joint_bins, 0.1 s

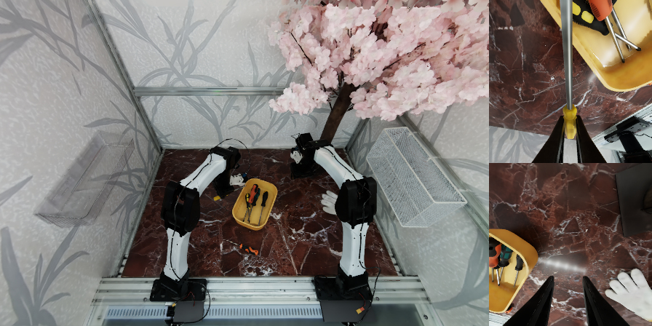R joints 13 123 111 -67 -5 3, 445 -190 122, 15 13 -98, 20 -98 -10, 39. L joints -25 119 106 -82 -5 39, 350 160 119, -7 12 -99, -90 -44 1, 16. Camera -115 59 900, 64 0 -77, 0 -100 0

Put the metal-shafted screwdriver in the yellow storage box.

128 128 128 128 128 128 107 125 129 128 128 129 124 0
